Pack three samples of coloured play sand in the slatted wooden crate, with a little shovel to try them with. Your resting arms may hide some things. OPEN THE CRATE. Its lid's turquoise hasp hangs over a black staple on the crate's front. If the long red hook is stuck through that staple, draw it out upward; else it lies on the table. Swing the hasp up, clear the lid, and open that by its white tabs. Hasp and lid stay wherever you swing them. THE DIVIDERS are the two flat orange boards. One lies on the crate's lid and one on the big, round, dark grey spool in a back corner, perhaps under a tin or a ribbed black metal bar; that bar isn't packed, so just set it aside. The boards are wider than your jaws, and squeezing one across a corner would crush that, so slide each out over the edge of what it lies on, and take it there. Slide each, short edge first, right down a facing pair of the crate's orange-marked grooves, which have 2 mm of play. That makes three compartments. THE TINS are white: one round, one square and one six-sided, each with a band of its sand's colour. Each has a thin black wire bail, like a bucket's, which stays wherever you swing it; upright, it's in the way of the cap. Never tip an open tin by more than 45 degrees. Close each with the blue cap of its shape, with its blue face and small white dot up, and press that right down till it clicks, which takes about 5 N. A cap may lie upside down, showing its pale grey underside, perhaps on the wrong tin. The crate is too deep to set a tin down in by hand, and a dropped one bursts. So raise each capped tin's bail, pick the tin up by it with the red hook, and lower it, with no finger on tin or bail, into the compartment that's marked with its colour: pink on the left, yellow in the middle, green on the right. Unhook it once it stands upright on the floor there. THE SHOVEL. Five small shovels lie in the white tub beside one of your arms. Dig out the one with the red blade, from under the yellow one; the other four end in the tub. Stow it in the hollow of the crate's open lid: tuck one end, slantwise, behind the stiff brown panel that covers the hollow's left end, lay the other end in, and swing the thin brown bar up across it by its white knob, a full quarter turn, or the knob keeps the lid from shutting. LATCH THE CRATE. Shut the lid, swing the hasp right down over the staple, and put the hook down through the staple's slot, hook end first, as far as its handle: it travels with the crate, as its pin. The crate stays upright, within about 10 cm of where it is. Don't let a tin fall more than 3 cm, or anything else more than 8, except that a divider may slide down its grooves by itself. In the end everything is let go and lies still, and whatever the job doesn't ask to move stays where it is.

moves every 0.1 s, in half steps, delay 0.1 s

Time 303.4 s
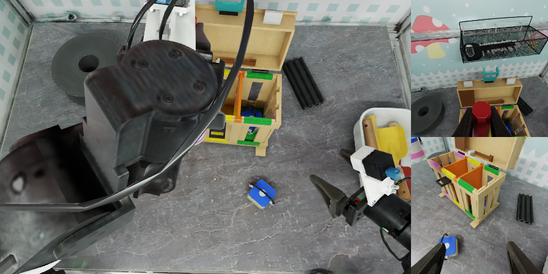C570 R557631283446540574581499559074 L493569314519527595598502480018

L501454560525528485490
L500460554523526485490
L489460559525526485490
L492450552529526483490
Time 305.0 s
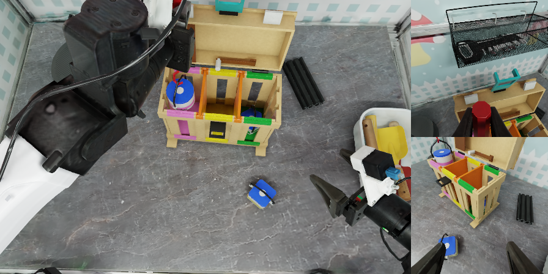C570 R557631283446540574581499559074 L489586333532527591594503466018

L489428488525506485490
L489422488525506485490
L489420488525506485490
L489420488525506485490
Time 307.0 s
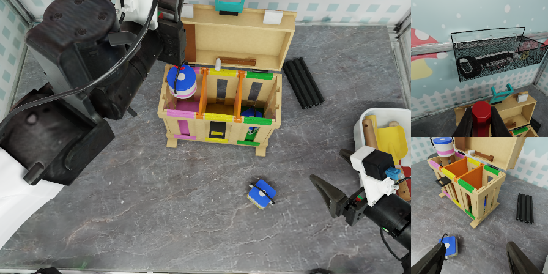C570 R557631283446540574581499559074 L488576332536513592593501463018

L500504502
hold
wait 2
L494500500500488500490
L490502502500478500490
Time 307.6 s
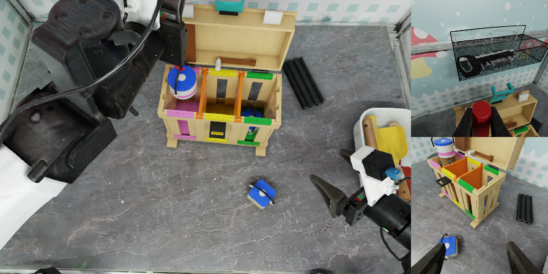C570 R557631283446540574581499559074 L487576332534514593594501465018

L490502502500472500490
L492502500500470498490
L496494498502472496490
L496484498504474494490
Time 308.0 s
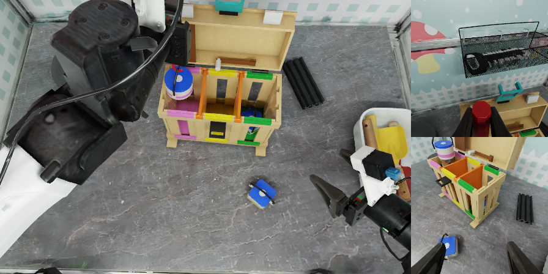C570 R557631283446540574581499559074 L487579333524515596597502475018

L496488496506482494490
L498498496508490492490
L498512494508494492490
L500526492506496494490
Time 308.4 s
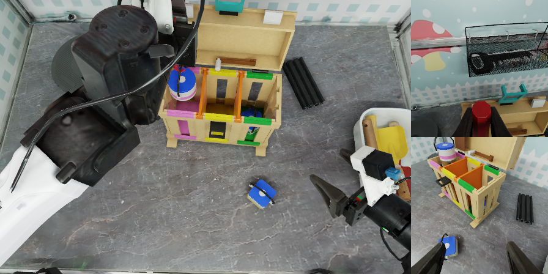C570 R557631283446540574581499559074 L487581334519514597598501481018

L498538490506498494490
L497538488510498490490
L495544486512498489490
L495542484512498489490
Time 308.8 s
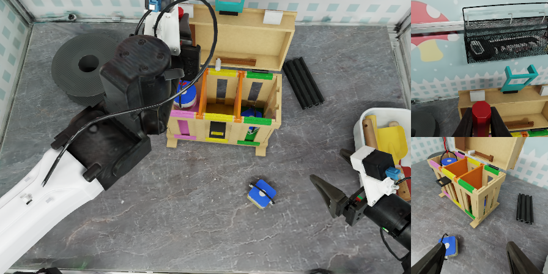C570 R557631283446540574581499559074 L488597334518517597598503481018

L495506484513498487490
L495500486513498487490
L495508486515498487490
L495506486512498489490
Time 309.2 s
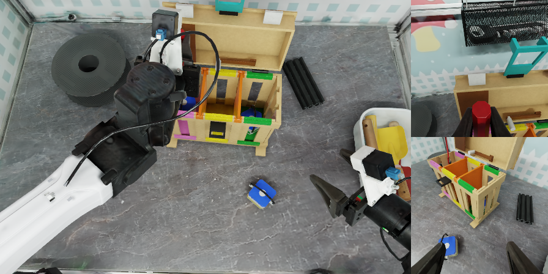C570 R557631283446540574581499559074 L487608334518516597598502481018

L497524486508498492490
L500520490510498492490
L500518492508498492490
L502522494506498496490
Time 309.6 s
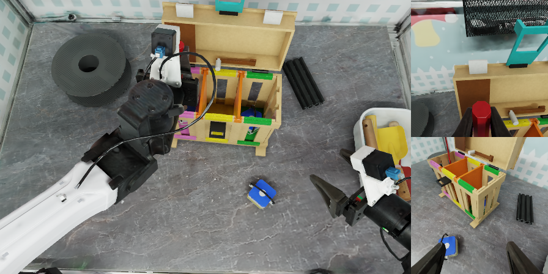C570 R557631283446540574581499559074 L486614333518514597598501482018

L504520496506498496490
L504526496
L504532496
L506526496
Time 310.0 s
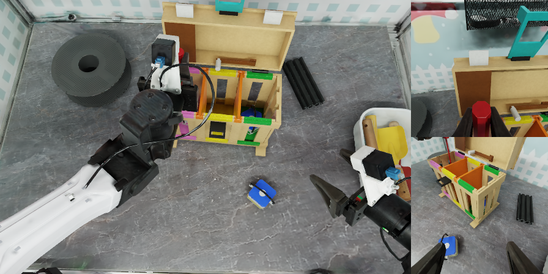C570 R557631283446540574581499559074 L486617333518513597598501482018

L504518496502498498490
L504514496
L504520494498498500490
L504526494
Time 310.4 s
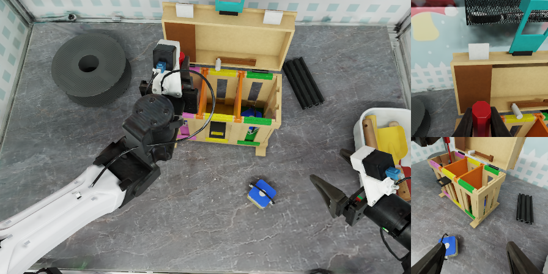C570 R557631283446540574581499559074 L486619333518511598598500482018

L506532494
L506532494
L506532494494500504490
L504530494494500504490
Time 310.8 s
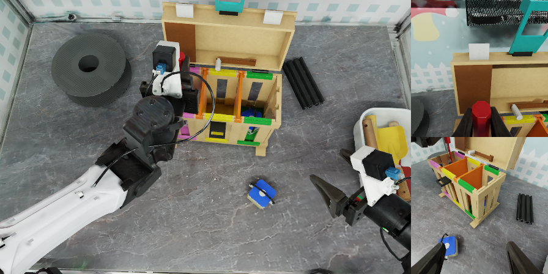C570 R557631283446540574581499559074 L487619333518510598598499482018

L504528494494500504490
L504528494494500504490
L504528494492500506490
L504528494492500506490
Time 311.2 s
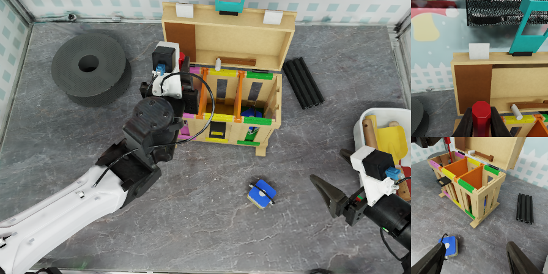C570 R557631283446540574581499559074 L487619333518510598598499482018

L504526496492500506490
L500524496494498504490
L498518498494498504490
L498512498
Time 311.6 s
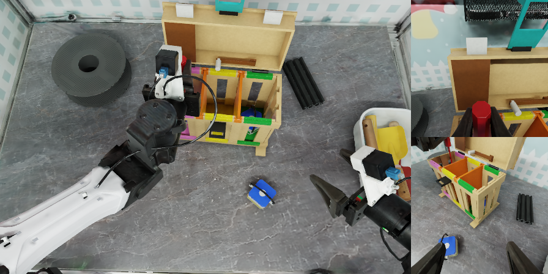C570 R557631283446540574581499559074 L487622332518512598598500482018

L498504500
hold
hold
L500496500
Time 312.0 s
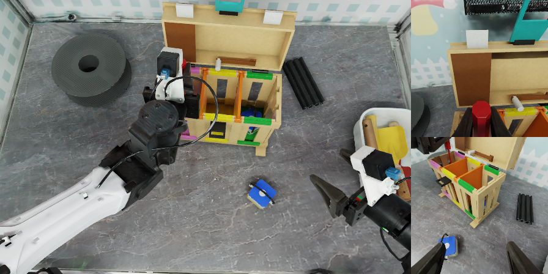C570 R557631283446540574581499559074 L487623332517514598598501482018

L502494500
L502494500
L502494502
L502494502
L500494502
L500494502
L502494502
L502494500
L500494500
L500494502
L490494504
L478492509
L468490509
L460490510
L466490506
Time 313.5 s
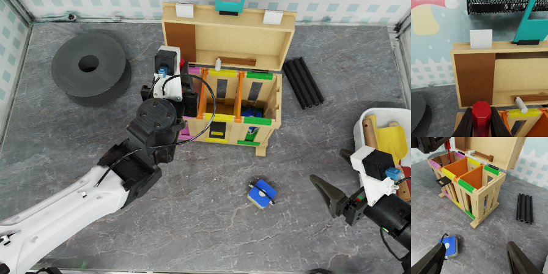C570 R557631283446540574581499559074 L484623334516514598599501484018

L480490497
L488484491498504504490
L489476488492504506490
L489448488492504506490
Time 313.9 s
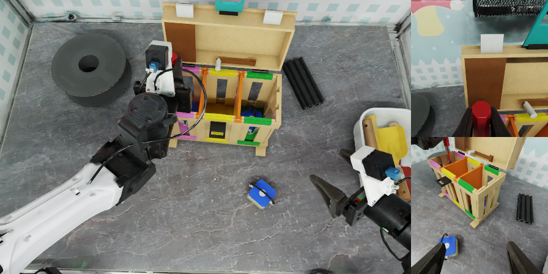C570 R557631283446540574581499559074 L482622334515516597599502484018

L494416490494504506490
L497380488
L499368486
L501362486502504500490
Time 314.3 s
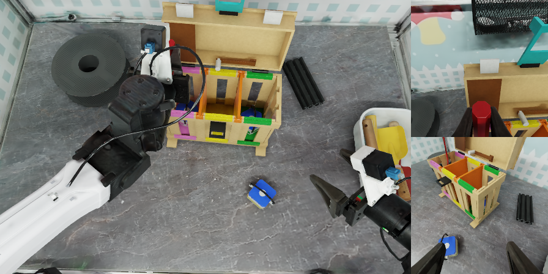C570 R557631283446540574581499559074 L483602335516514598599500484018

L501366488504504498490
L499418488
L499466488
L497508488494502508490
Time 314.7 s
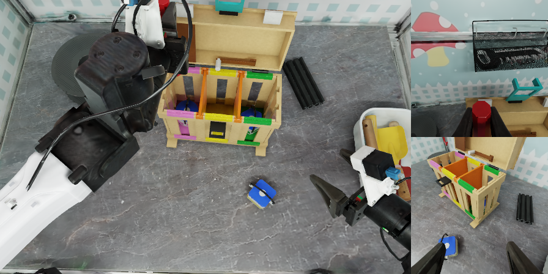C570 R557631283446540574581499559074 L483586335516510598599498484018

L498516490494502508490
L500506490496502504490
L500504492
L498502492
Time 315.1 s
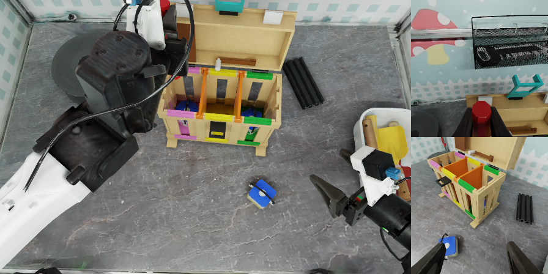C570 R557631283446540574581499559074 L483588334517514598599500483018

L498496494
L498494494
L498496496
hold
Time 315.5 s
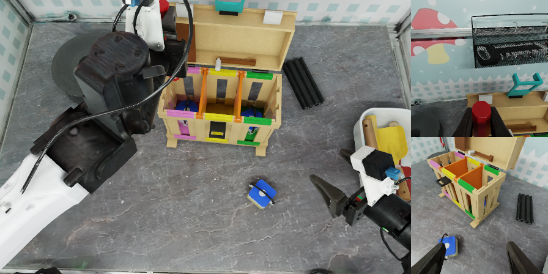C570 R557631283446540574581499559074 L483587333517513598599500483018

L500504500
L502506500
hold
hold
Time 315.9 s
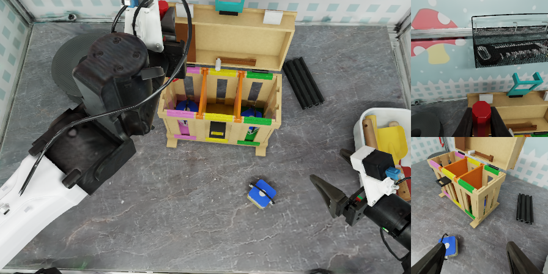C570 R557631283446540574581499559074 L483588333517514598599501483018

hold
hold
L530500489498516504490
L557502475494532508490
L553502478494530506490
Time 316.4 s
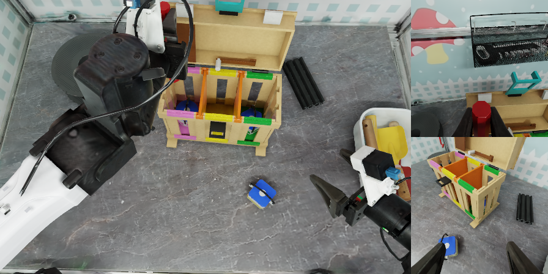C570 R557631283446540574581499559074 L485589332521515597598502478018

L557494469494538508490
L557480465494544508490
L562470453496552508490
L566462443496558506490
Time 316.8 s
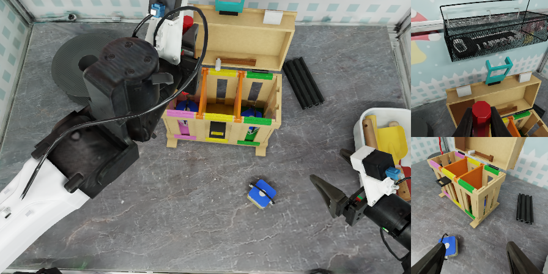C570 R557631283446540574581499559074 L495590327542522588590505456018

L563464435496560506490
L563468429496562506490
L561470423496562506490
L558470419498562504490
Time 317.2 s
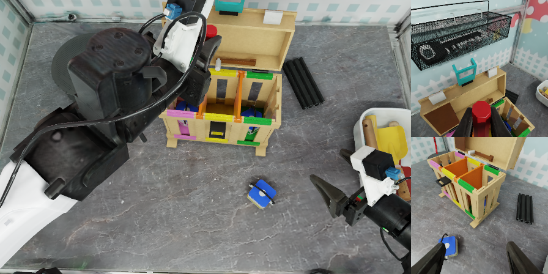C570 R557631283446540574581499559074 L503587320562526574576506435018

L558472419498562502490
L556474419500560500490
L561482423502560498490
L565492429502560498490
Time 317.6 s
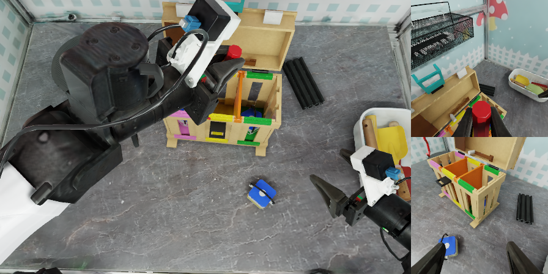C570 R557631283446540574581499559074 L511586309580527553554506416018

L569508439502560496490
L576520447502560496490
L580542458502558496490
L580552462502556494490
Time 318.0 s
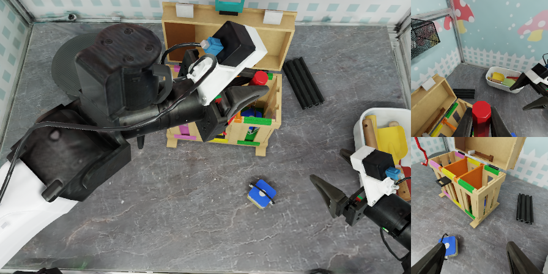C570 R557631283446540574581499559074 L520589301592527529529504404018

L561536473504542494490
L555540472502542492490
L555550470502544492490
L547548476502538494490
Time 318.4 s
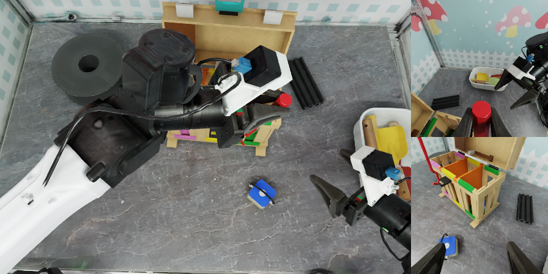C570 R557631283446540574581499559074 L530596296597524507506504400018

L547566472498540494490
L547570466498542494490
L537554470500536494490
L535558468498538492490
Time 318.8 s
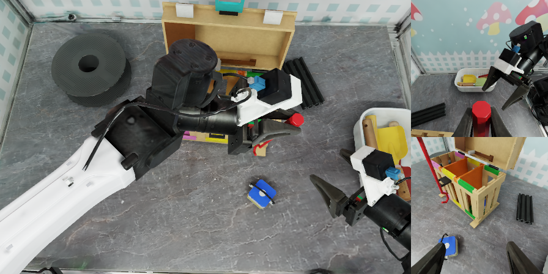C570 R557631283446540574581499559074 L535604292597523492491502400018

L529554469498536492490
L525556469498536492490
L519546477498528494490
L515542479498524496490
